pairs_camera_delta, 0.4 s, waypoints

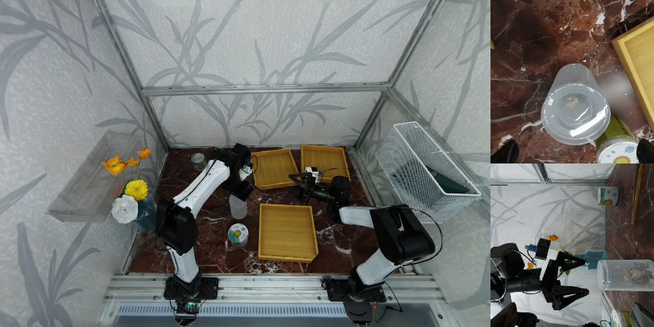R 186 84 828, -92 -28 28, 4 64 76, 92. L -35 122 831, 10 55 83, 83 41 -37, 92. Camera 888, -3 -64 -76

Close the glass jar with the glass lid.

R: position x=+0 y=+0 z=+0 rotation rx=+0.0 ry=+0.3 rz=+0.3 grip=+1 | L: position x=-1 y=-7 z=-10 rotation rx=+1.9 ry=+0.8 rz=-0.7 grip=+1
